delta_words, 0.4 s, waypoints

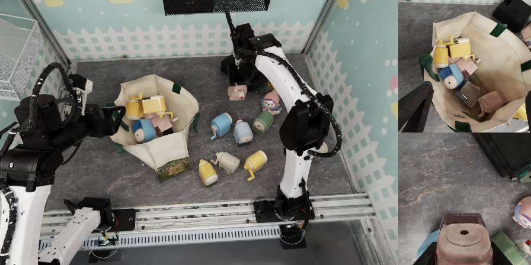R 147 689 592, -5 95 32, 99 1 12, 50. L -239 541 371, 39 45 80, 91 -29 -28, 85. Camera 873, 0 87 49, 100 0 0

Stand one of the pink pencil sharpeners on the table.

R right 57 down 82 away 47 tipnear 7 ccw 7 tipright 3 close 41 L left 17 down 25 near 25 tipnear 9 cw 12 tipright 4 open 9
